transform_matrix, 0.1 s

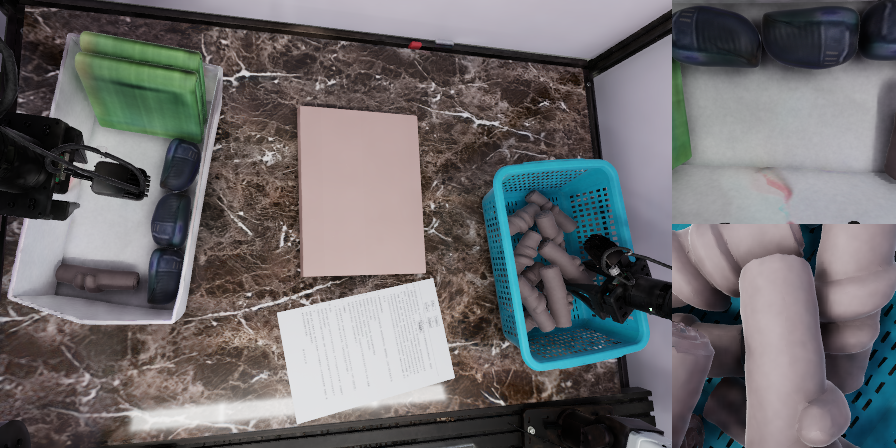R 282 -404 73, 27 23 -93, 65 -76 0, 58. L 410 408 175, 5 -15 -99, -99 13 -7, 51. Camera 289 202 702, 13 -22 -97, -2 -98 22
right matrix: 0.707 0.654 0.269 0.282 0.611 -0.756 0.234 -0.404 0.357 -0.001 -0.934 0.073; gripper: 0.058
left matrix: -0.135 -0.989 0.054 0.410 -0.981 0.126 -0.145 0.408 0.137 -0.073 -0.988 0.175; gripper: 0.051

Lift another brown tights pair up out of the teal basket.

right matrix: 0.702 0.660 0.267 0.280 0.616 -0.751 0.237 -0.403 0.357 -0.002 -0.934 0.070
left matrix: -0.143 -0.986 0.087 0.416 -0.977 0.126 -0.170 0.401 0.156 -0.110 -0.982 0.182
